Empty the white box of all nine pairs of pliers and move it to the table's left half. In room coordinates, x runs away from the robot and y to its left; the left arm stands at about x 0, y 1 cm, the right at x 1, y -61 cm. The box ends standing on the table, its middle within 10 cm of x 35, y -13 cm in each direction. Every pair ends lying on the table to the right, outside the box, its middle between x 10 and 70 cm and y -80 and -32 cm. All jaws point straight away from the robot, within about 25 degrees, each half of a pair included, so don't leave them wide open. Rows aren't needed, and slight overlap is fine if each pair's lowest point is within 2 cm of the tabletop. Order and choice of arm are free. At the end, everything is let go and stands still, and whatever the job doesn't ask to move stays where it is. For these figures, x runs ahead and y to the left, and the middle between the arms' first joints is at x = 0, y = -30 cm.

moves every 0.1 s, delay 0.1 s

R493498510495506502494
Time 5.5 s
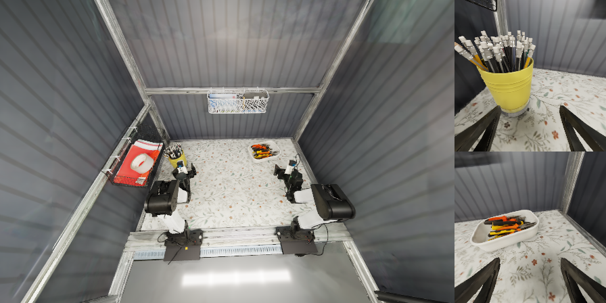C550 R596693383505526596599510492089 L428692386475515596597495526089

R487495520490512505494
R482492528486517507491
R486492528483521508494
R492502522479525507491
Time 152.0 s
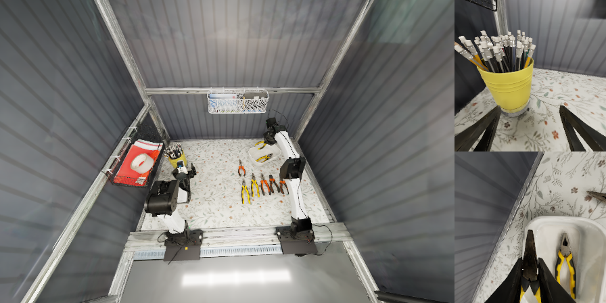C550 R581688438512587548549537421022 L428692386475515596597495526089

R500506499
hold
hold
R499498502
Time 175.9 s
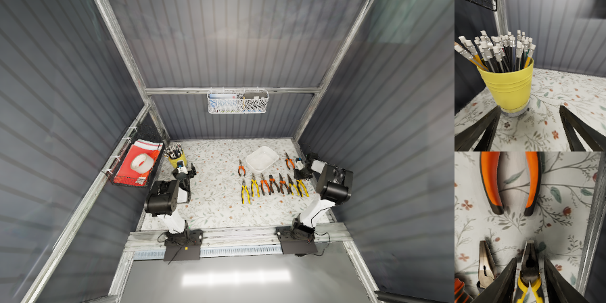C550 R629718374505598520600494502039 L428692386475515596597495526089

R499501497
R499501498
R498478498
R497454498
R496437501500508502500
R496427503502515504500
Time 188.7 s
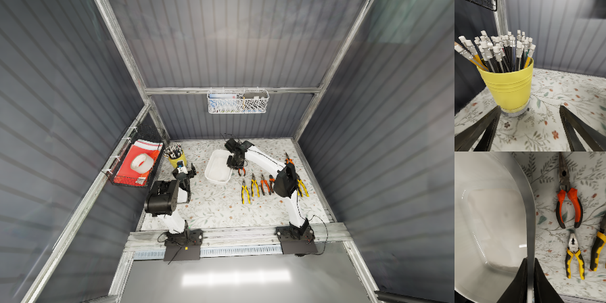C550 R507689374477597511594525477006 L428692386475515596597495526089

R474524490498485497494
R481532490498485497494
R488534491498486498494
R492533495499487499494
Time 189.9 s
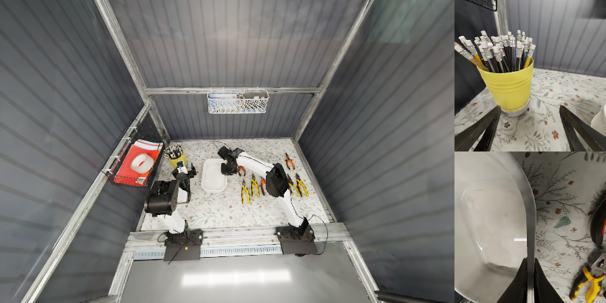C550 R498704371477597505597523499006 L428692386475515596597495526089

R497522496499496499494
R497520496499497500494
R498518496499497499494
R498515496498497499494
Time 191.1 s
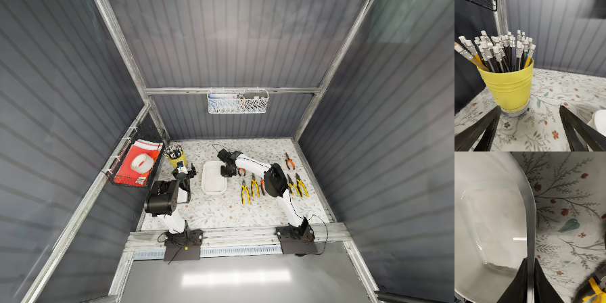C550 R497709371477597504597523502006 L428692386475515596597495526089

R501503499
R501503499
R501503499
R501503499
R501503499
R501503499
R501503499
R501503499
R501503499499500500534
R501503499499500500534
R501501499499500500524
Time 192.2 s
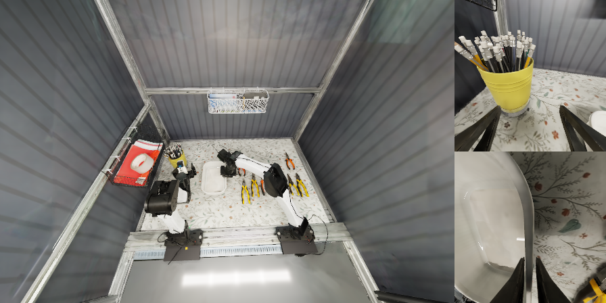C550 R497710370478597503597522503027 L428692386475515596597495526089

R501494502
R500490503
R500490503
R504472502
R508454501
R511437499
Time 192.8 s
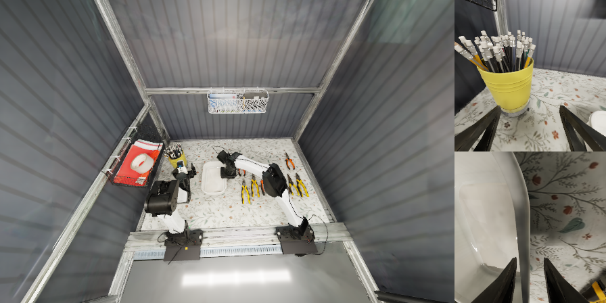C550 R498711369479598502598521503039 L428692386475515596597495526089

R514426497
R514440497
R512461497
R511482495
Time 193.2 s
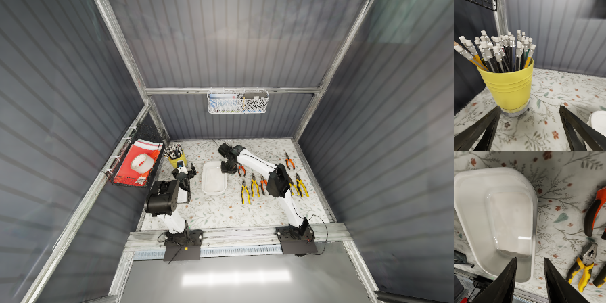C550 R499695370476597504597524504039 L428692386475515596597495526089

R508491496
R506491498
R504491500
R503490501
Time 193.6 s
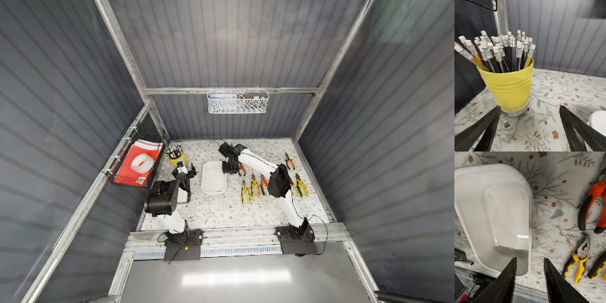C550 R501694369478598502598522503039 L428692386475515596597495526089

R501490501
R500490501
R499491501
R499494501
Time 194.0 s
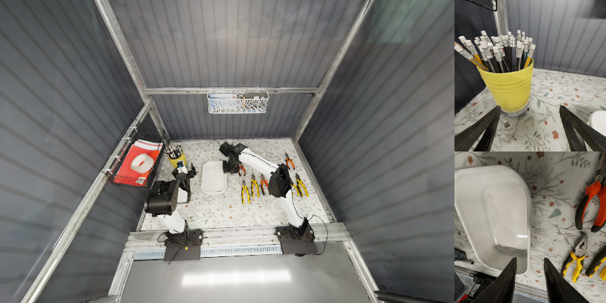C550 R501693369478598502598522503039 L428692386475515596597495526089

R499498501
hold
R500503500
R500503500
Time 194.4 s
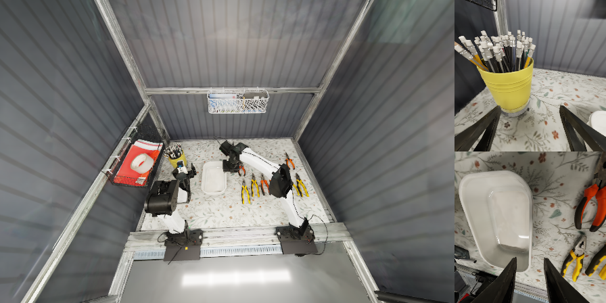C550 R501691369477597503597523503039 L428692386475515596597495526089

R500503500
R500503499
R500503499
R501503499
R500503499
R501503499
R501503499
R501503499
R501503499
R501503499
R501502499
R500502500
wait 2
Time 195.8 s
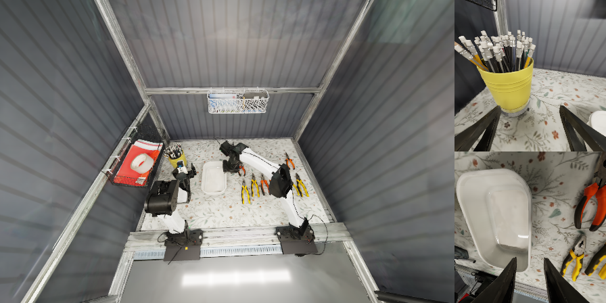C550 R501692369477597503597523503039 L428692386475515596597495526089

hold
hold
hold
hold
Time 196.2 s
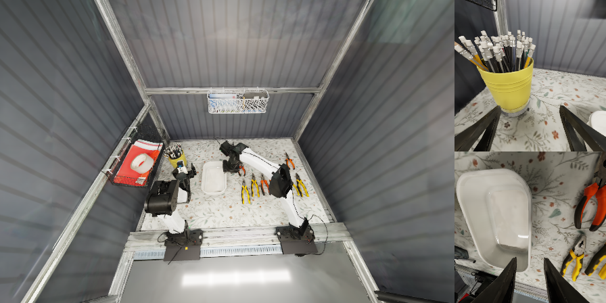C550 R501692369477597503597523503039 L428692386475515596597495526089

done
